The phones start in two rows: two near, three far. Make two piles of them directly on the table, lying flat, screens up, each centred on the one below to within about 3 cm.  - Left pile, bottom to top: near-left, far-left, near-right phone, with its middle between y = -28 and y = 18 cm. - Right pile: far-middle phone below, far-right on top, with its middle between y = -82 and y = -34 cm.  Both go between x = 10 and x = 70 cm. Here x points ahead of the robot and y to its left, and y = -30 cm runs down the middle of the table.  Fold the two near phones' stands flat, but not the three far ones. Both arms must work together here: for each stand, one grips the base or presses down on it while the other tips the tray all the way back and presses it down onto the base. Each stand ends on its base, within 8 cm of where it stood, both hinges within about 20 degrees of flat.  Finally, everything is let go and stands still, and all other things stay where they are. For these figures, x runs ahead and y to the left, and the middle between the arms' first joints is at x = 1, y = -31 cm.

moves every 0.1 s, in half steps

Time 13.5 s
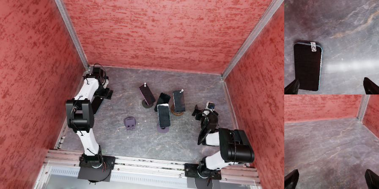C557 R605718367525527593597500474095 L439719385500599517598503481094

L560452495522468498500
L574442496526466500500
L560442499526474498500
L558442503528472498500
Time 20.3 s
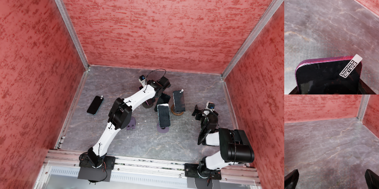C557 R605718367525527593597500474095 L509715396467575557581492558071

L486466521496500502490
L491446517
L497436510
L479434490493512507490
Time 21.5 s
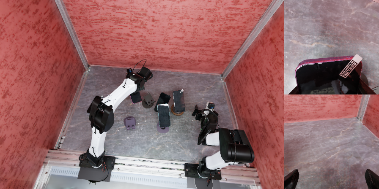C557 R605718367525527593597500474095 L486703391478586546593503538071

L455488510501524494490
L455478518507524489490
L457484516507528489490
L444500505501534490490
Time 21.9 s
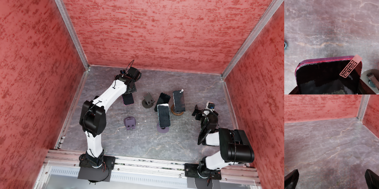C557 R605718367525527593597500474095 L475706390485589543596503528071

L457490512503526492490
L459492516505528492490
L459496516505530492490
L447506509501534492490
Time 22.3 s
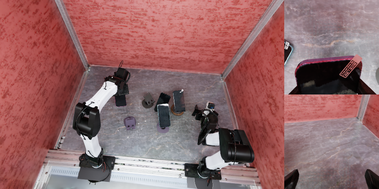C557 R605718367525527593597500474095 L465710388492592538598502517071

L457496514503526494490
L457496516505528494490
L457500514505532494490
L446510507501534494490
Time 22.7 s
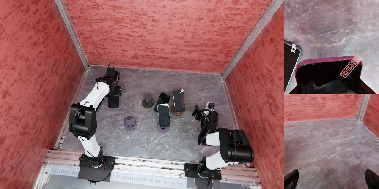C557 R605718367525527593597500474095 L455714387498594533600500506071

L457500512506526495490
L457502514506528495490
L455508514503532494490
L445518511501536494490
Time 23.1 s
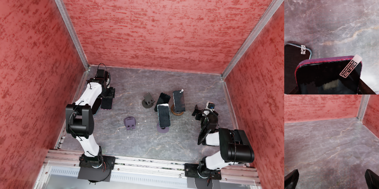C557 R605718367525527593597500474095 L445716386504595530600497495071

L455516510502526496490
L456528506498528496490
L456540506494532497490
L444554503490536495490
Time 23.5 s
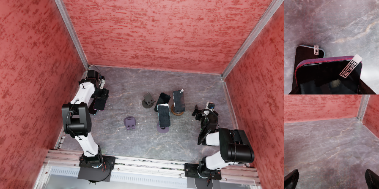C557 R605718367525527593597500474095 L435720385508596527599496485071

L454544504492526497490
L460538505494528497490
L471528511498528496490
L471528513497528494490
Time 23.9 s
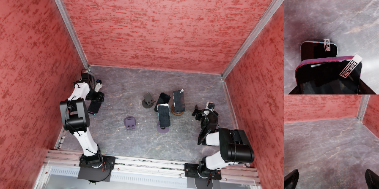C557 R605718367525527593597500474095 L428726383511597520597494475071

L467526513497522494490
L479524514500516496490
L497522516504512496490
L506520518504508496490
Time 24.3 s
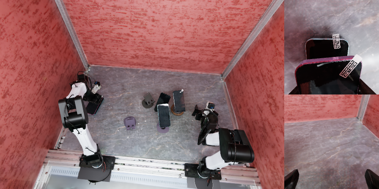C557 R605718367525527593597500474095 L423731383513598517595493468071

L508522517506504495490
L507526513504502496490
L507530511
L509532509
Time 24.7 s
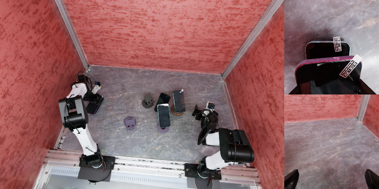C557 R605718367525527593597500474095 L423732384513598518594494467071

L509532511
L509526509
L507520509
L507516509
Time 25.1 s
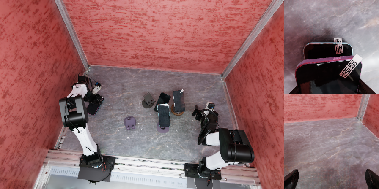C557 R605718367525527593597500474095 L423734384513598518594494467071

L509514509
L509514507
L509514507
L506514505
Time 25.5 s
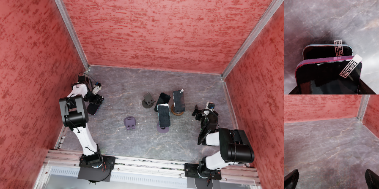C557 R605718367525527593597500474095 L423735384514597518594493467071

L504508504
L502504502
L502500502
hold
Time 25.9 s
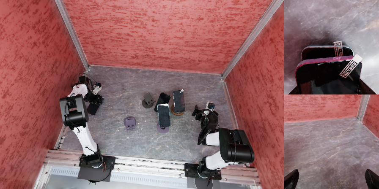C557 R605718367525527593597500474095 L423736384514597518594492467071

L502500502500502498524
L502498502500500498524
L500496502500500500518
L498496500
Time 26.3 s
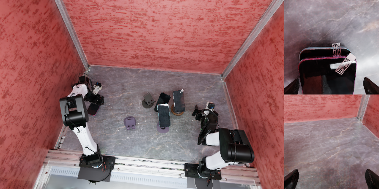C557 R605718367525527593597500474095 L424736385516597519594491467094

L496480500
L496466500
L496442498
L496420500
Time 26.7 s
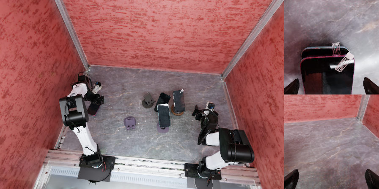C557 R605718367525527593597500474095 L424734385516597518594491467094

L521416488504496502500
L546416476506494503500
L567418464508490503500
L553438467506490503500
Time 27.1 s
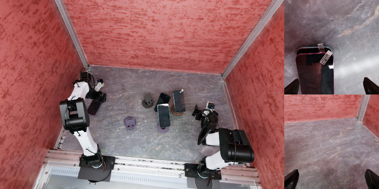C557 R605718367525527593597500474095 L432724384517596522594492466094

L547454466504486504500
L547464464504482504500
L559462459506480505500
L546458474509482507500
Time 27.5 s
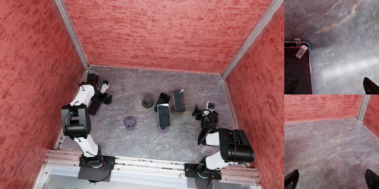C557 R605718367525527593597500474095 L441721378517596522595491469094

L545454482513482507500
L542458480515478507500
L554462471513478507500
L540464478513480507500
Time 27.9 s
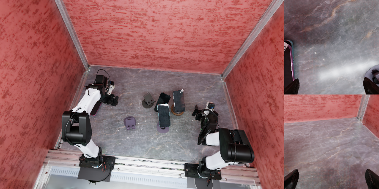C557 R605718367525527593597500474095 L454716374516595526596492472094

L541460484515478507500
L541464482515476507500
L552464475515476509500
L539466483515480507500
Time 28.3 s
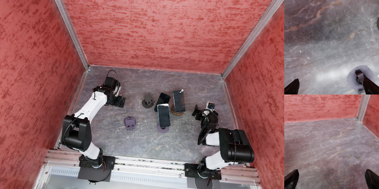C557 R605718367525527593597500474095 L465713369514594530597494475094

L535464485517476507500
L537464485517474507500
L550462480519474506500
L537464485516478505500
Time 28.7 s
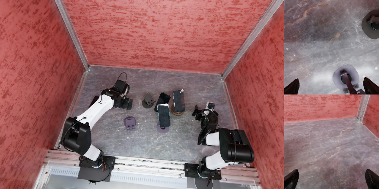C557 R605718367525527593597500474095 L474711366512594533598495478094

L531462487518474504500
L533460489519472506500
L551454484521474506500
L537454491520478504500
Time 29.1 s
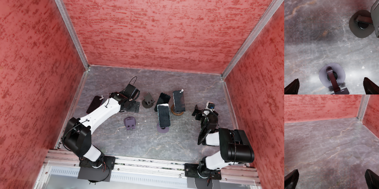C557 R605718367525527593597500474095 L486709360509592537598497483094

L534454497520474504500
L536460495519472506500
L551458490521472506500
L538466495517478507500
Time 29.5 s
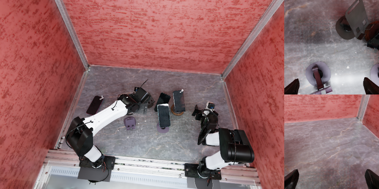C557 R605718367525527593597500474095 L497706356508590542599497487094

L532470495517474507500
L534468495519472508500
L551464490521474508500
L538468493519478506500
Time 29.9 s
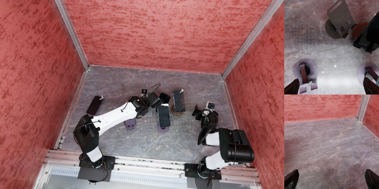C557 R605718367525527593597500474095 L508704352505589546600498492094

L530468495519476506500
L532468495519474508500
L549466492521474508500
L535472491519480508500
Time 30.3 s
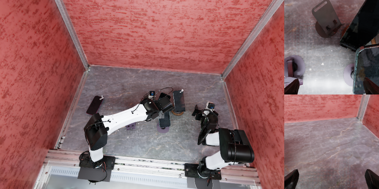C557 R605718367525527593597500474095 L519703349502587549600498498094

L529476491519478508500
L530474493521476508500
L544470494523476508500
L534474493521480508500
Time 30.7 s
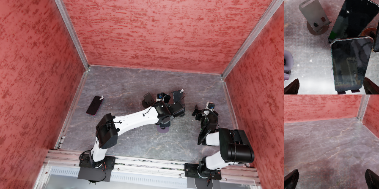C557 R605718367525527593597500474095 L530702346500585552600498504094

L516484497521482510500
L503486506519482510500
L503488510521484510500
L503488512519486508500
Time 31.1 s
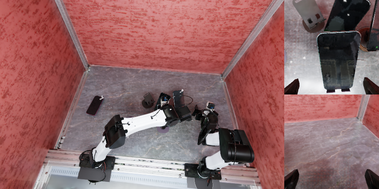C557 R605718367525527593597500474095 L535704344496584554600499509094

L501488506519488508500
L499484508517490509500
L497480510519490508500
L497482512519490508500
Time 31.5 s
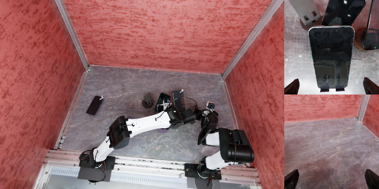C557 R605718367525527593597500474095 L538705343495583555599499511094

L495484510517490509500
L495482510517492509500
L489480513517492509500
L483478514517494511500
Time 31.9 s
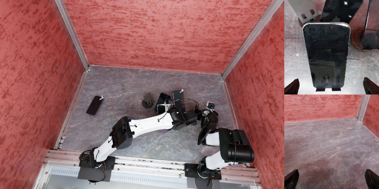C557 R605718367525527593597500474095 L540706342494583556599499513094

L481478516515494511500
L481478516515496509500
L481478516515496509500
L481478514515496509500
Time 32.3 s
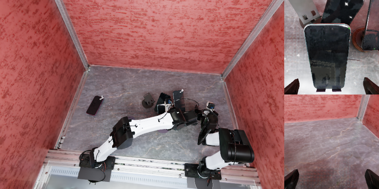C557 R605718367525527593597500474095 L540705343492582557599500513094

L483480514515496509500
L487482511512498505500
L493488509508498503500
L496494504
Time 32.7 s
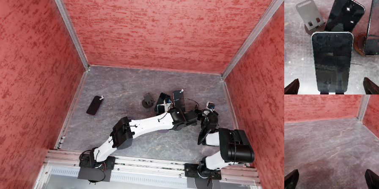C557 R605718367525527593597500474095 L538703344489578561599502515094

L498496502
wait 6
L502504498
L500504498
hold
hold
hold
L501520512496500496500
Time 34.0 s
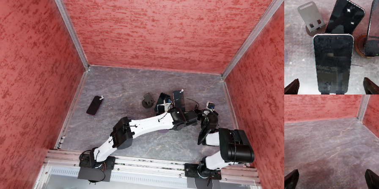C557 R605718367525527593597500474095 L538703344489578562599502515094

L502538524493500493500
L501552532491500493500
L499554538493502493500
L505540536495502492500
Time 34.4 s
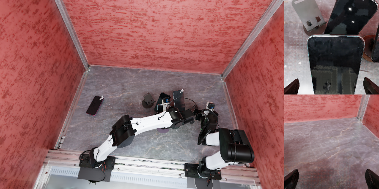C557 R605718367525527593597500474095 L537711349488579560599502517094

L508534527497504492500
L510520517497504492500
L505520510496504496500
L503512506496504496500
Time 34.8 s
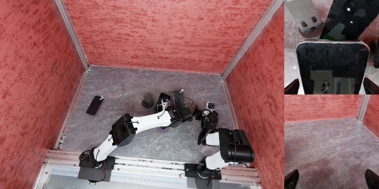C557 R605718367525527593597500474095 L538714351490579560599500516094

L502508504
L500508502
L498506502
L498506500
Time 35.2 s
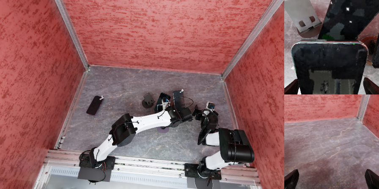C557 R605718367525527593597500474095 L538715351491579560599500515094

L496504500
hold
L500494500
L502490500500500498463
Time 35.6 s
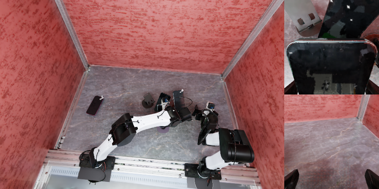C557 R605718367525527593597500474095 L538716351491580559599500515094

L502488500502500498463
L500488500502500498480
L500490500502500498486
L500490500502500498486
L500490500502500498486
L499468514
L496444528500500500490
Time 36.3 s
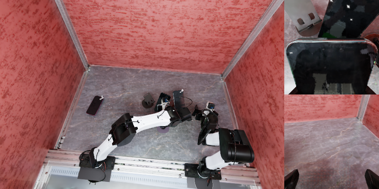C557 R605718367525527593597500474095 L538715352491581558599501514071

L500424520
L503416510
L468434501492508505490
L432450502483518512490
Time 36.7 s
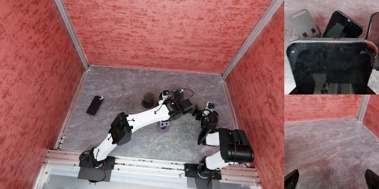C557 R605718367525527593597500474095 L537703355495581558599497513071

L408468506477524512490
L399470517479524508490
L407480518480524506490
L449496510486522501490
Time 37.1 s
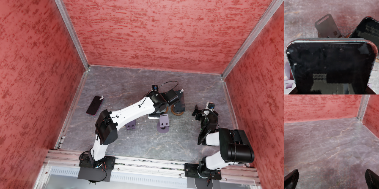C557 R605718367525527593597500474095 L519697357494587548600503506071

L459508512484524501490
L455514514484526499490
L439514517482528500490
L451504518488522497490
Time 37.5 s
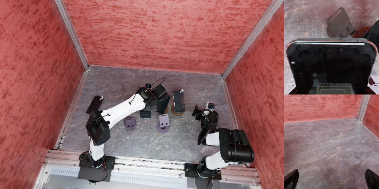C557 R605718367525527593597500474095 L510700358496591540600506497071

L456500520488522495490
L455506518486524495490
L441516517482528498490
L451512516486522497490
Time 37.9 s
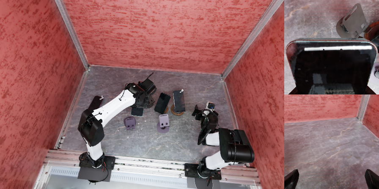C557 R605718367525527593597500474095 L496700362499595531599505488071

L453510516488524497490
L453512516486526497490
L439518515482528498490
L451514514486524497490
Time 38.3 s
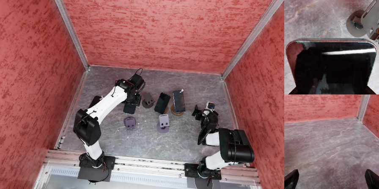C557 R605718367525527593597500474095 L486702365502597524598503480071

L449518510486522499490
L447518509488522497490
L435522510488520497490
L445516511492514499490
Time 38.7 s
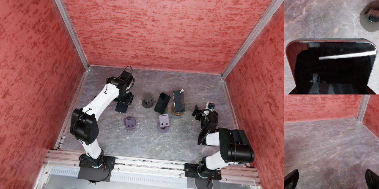C557 R605718367525527593597500474095 L474705367503598518597502474071

L447516513496512498490
L447518515498512496490
L437524515498510496490
L448518521502506496490
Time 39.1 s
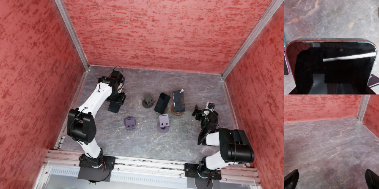C557 R605718367525527593597500474095 L463707368503599514596501472071

L452518524504508496490
L450520526505508494490
L438524529505508494490
L448518529506506495490
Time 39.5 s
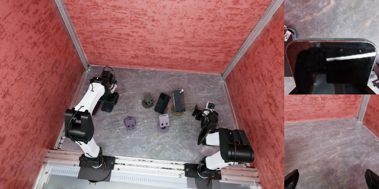C557 R605718367525527593597500474095 L452711370503599514596501472071

L450520530506508495490
L448526531504508496490
L438536531501508494490
L448536527500504496490
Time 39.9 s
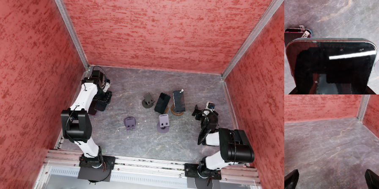C557 R605718367525527593597500474095 L443711373504599517596501471071

L452548528500506496490
L452556528498508496490
L440564531497508494490
L448556531497506494490
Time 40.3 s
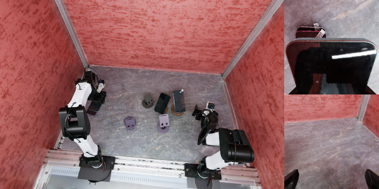C557 R605718367525527593597500474095 L431717375504599516596501472071

L458560528500506496490
L472560526501508494490
L476562526501506494490
L476562524499504494490
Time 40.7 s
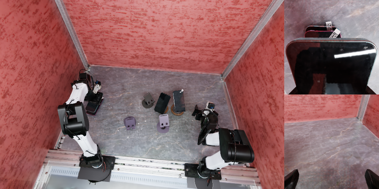C557 R605718367525527593597500474095 L425721377504599516595501470071

L486550521499504494490
L499546516499504494490
L507546513499504494490
L509550511499502494490
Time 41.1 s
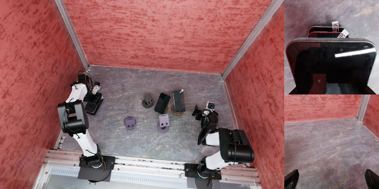C557 R605718367525527593597500474095 L422726378504599517595502469071

L507550509497502494490
L507546511499500494490
L507544511499500494490
L507544511499500494490
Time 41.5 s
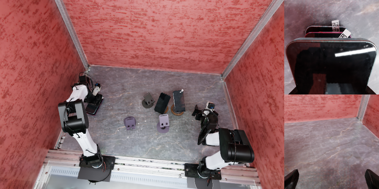C557 R605718367525527593597500474095 L422729378503599517595502469071

L509544511497500494490
L509538509497500494490
L509534509497500492490
L509530507497500492490
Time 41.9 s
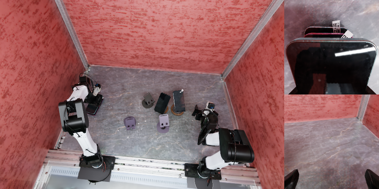C557 R605718367525527593597500474095 L422731378504598517595502469071

L509528507497500492490
L509528507497500494490
L508528505497500494490
L506524505497500494490
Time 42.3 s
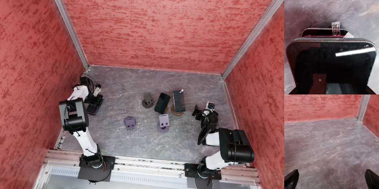C557 R605718367525527593597500474095 L423733379505599516595500469071

L506514503
L504504504
hold
hold
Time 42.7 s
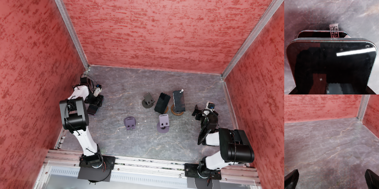C557 R605718367525527593597500474095 L423734379507598516595499469071

hold
hold
R479482490496502502500 L500498498500500500524
R458464480490506503500 L500498498500500500524
